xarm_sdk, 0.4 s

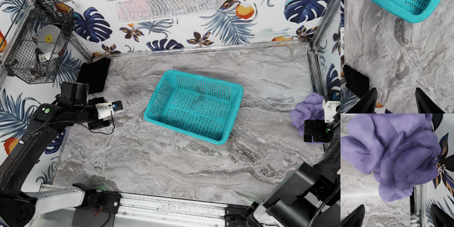R 279 -507 113, 25 -4 -97, -6 -100 3, 93. L 314 229 194, 45 -10 -89, -88 -26 -41, 54. Camera 12 -210 843, 41 26 -88, 11 -97 -24
right.set_servo_cartesian([278.5, -507.5, 112.9, 178.2, -14.9, -2.9])
right.set_gripper_position(848)
left.set_servo_cartesian([313.6, 228.8, 194.2, -155.4, -12.0, -78.8])
left.set_gripper_position(497)

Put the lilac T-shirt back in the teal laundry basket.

right.set_servo_cartesian([265.9, -505.0, 109.3, 177.7, -15.9, -2.8])
right.set_gripper_position(850)
left.set_servo_cartesian([313.7, 228.8, 194.2, -155.3, -12.0, -78.9])
left.set_gripper_position(502)
